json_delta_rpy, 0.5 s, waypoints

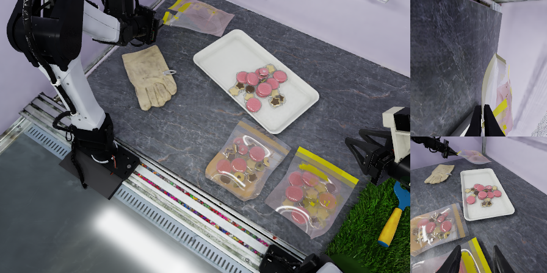R 280 -229 216, 42 80 -43, 88 -47 -2, 38. L 437 419 88, 86 -2 -50, 50 3 86, 4. Camera -89 -78 712, 37 22 -90, 53 -85 1

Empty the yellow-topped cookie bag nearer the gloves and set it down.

{"right": {"position": {"x": 0.0, "y": 0.1, "z": 0.0}}, "left": {"position": {"x": 14.2, "y": 50.2, "z": -32.4}, "rotation": {"roll": 3.4, "pitch": -3.6, "yaw": 20.2}, "grip": 0.00}}
